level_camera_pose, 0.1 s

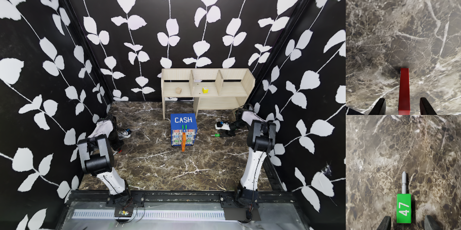R 348 858 541, -56 83 2, 0 -2 100, 42. L -350 825 411, -9 99 -8, 76 2 -65, 41. Camera 883, 1 77 64, 100 -1 0
R587715385444583502500498600042 L413706353491599492576502435041

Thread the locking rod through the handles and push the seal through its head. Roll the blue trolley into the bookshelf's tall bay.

R585717385443582501500499600042 L413708353492599492576501434040
